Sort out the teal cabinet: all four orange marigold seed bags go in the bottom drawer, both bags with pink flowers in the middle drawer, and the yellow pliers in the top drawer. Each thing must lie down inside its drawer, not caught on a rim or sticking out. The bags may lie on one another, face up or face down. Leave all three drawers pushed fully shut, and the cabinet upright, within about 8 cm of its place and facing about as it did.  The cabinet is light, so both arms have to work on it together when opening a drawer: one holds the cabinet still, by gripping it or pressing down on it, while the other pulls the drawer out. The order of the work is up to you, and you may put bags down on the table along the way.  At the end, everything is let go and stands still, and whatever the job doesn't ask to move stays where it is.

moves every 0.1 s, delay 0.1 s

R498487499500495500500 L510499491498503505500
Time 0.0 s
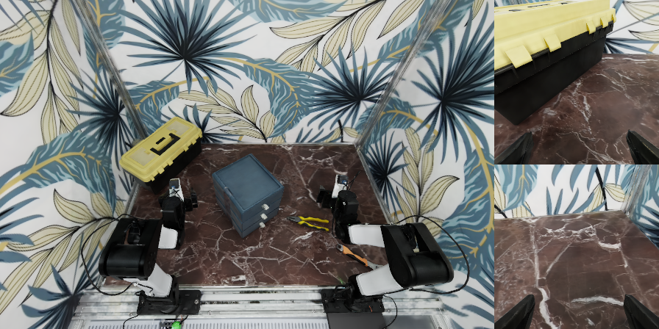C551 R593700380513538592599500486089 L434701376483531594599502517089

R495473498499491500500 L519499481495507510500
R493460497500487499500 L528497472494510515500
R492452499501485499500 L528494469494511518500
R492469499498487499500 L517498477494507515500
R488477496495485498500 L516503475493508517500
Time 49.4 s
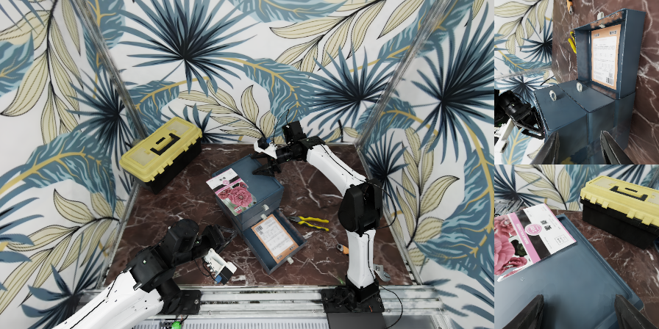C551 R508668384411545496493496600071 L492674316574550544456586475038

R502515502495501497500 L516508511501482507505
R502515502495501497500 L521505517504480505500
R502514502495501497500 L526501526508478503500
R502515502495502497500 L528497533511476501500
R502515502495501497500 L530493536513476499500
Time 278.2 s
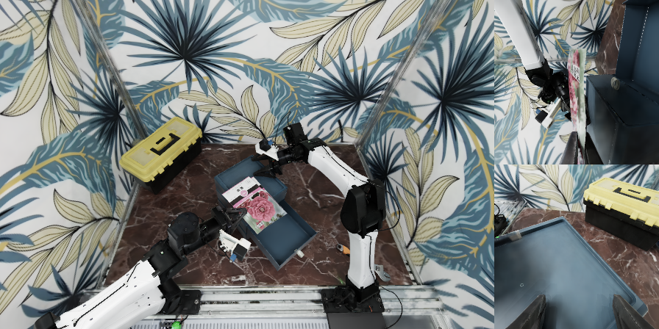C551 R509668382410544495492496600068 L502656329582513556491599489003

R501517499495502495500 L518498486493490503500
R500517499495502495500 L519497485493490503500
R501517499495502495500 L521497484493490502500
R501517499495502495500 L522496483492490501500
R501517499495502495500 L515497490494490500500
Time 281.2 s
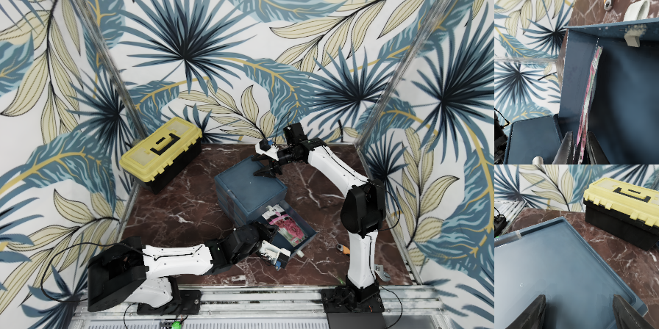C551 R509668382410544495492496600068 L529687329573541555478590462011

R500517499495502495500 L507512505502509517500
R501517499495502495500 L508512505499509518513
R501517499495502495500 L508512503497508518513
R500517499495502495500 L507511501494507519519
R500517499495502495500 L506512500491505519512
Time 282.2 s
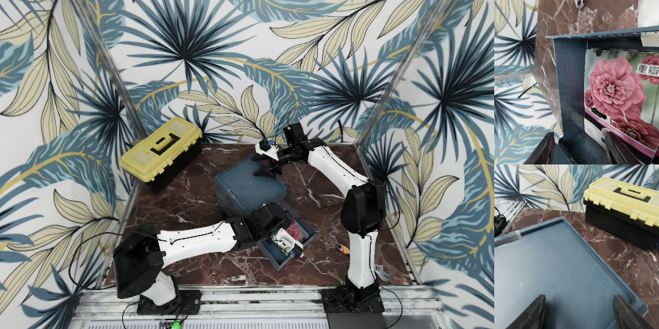C551 R509668382410544495492496600068 L538686334561566543448575459049

R500517499495502495500 L489522492484504518507
R500517499495502495500 L488522491485504518509
R501517499495502495500 L487523490485503518506
R501517499495502495500 L486524488486503517507
R500517499495502495500 L485524487486502517500
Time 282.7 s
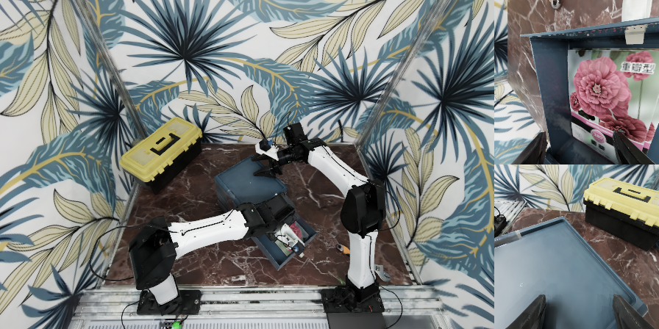C551 R509668382410544495492496600068 L538689334550580532436559451063

R500517499495502495500 L484523488486502516506
R501517499495502495500 L484521489486502516500
R501517499495502495500 L483520488486502515500
R500517499495502495500 L483519487485502514500
R500517499495502495500 L482514486485502514500
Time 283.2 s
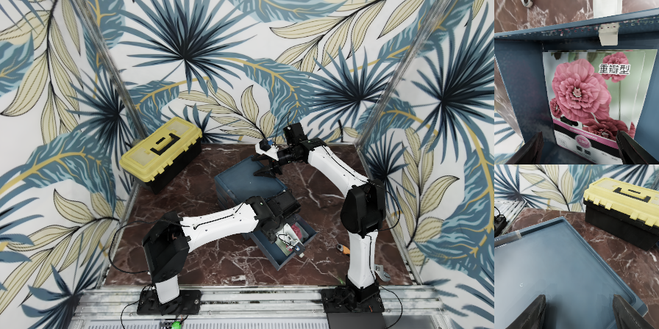C551 R509668382410544495492496600068 L536694333538590522428544446069

R501517499495502495500 L482510486485502513500
R501517499495502495500 L483494486488502511500
R501517499495502495500 L483481486490501510500
R501517499495502495500 L486473488493501510500
R500517499495502495500 L488472489494500512500
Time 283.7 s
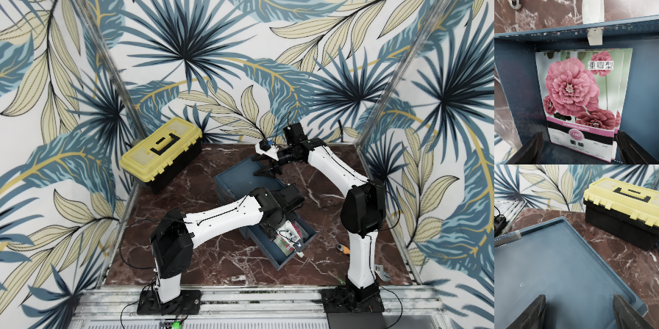C551 R509668382410544495492496600068 L534688332532594515425534444069

R500517499495502495500 L487489488493500512500
R501517499495502495500 L483505488493500513500
R501517499495502495500 L481516487493501512500
R500517499495502495500 L485515489494501510500
R500517499495502495500 L489512491495501508500
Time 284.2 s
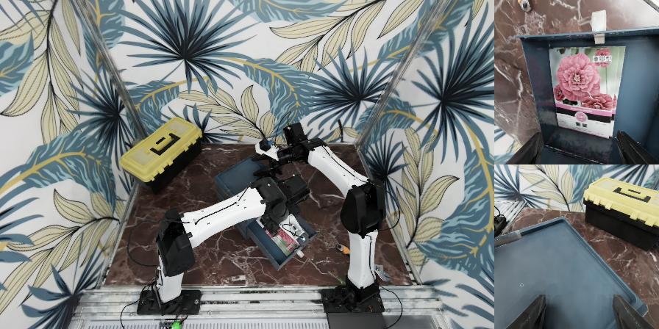C551 R509668382410544495492496600068 L534681332528595514424530442069

R501517499495502495500 L490511492496501507500
R501517499495502495500 L492509493496501506500
R500517499495502495500 L495505496498501503500
R500517499495502495500 L497502498
R500517499495502495500
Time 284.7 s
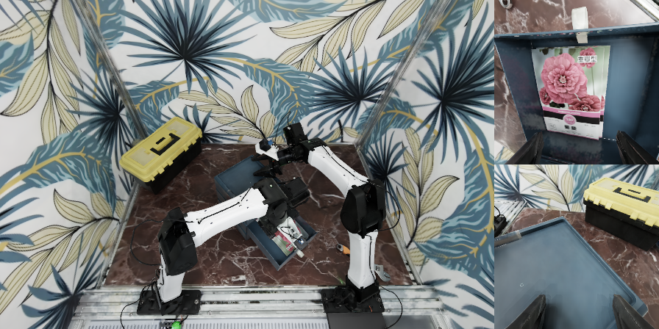C551 R509668382410544495492496600068 L531683330521597510422523441069

R501517499495502495500
R501517499495502495500
R501517499495502495500
R501517499495502495500 L504498489506499500487
R501517499495502495500 L507496479512498500487
R501517499495502495500 L511492468519496499475
R501517499495502495500 L513483466524494496482
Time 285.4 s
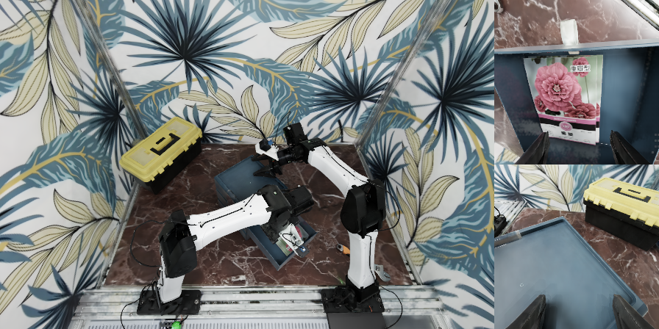C551 R509668382410544495492496600068 L532686324518597514420523444053

R500517499495502495500 L515476471528491493473
R501517499495502495500 L515476476530488492482
R501517499495502495500 L514482482530486492478
R501517499495502495500 L513486487530484491487
R501517499495502495500 L514494496529483489490
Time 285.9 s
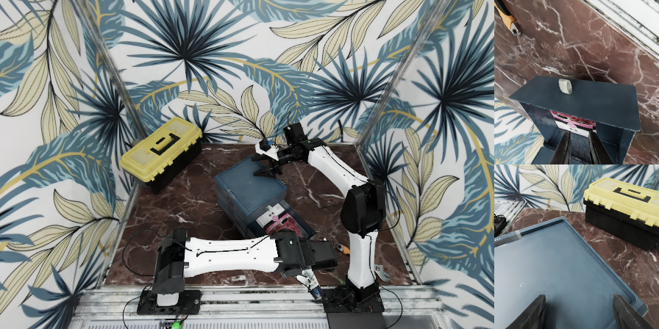C551 R509668382410544495492496600068 L539682305521589542421540454012

R501517499495502495500 L516503503528482488500
R501517499495502495500 L517512510527481487494
R501517499495502495500 L519515514526481485500
R501517499495502495500 L520514517525482482500
R501517499495502495500 L521513518524482480500
